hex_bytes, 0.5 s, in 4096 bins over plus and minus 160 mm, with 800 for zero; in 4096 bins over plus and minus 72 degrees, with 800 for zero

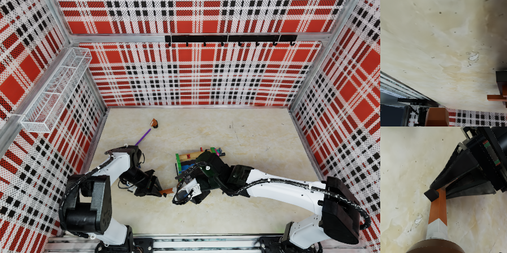R -29 714 297, -75 65 9, -39 -55 74, 69. L -127 802 309, 63 75 -20, 20 10 98, 13. Camera 886, 0 77 64, 100 0 0

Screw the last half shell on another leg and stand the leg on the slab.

8007FF7FC80380336F38F800800800800800800FFF
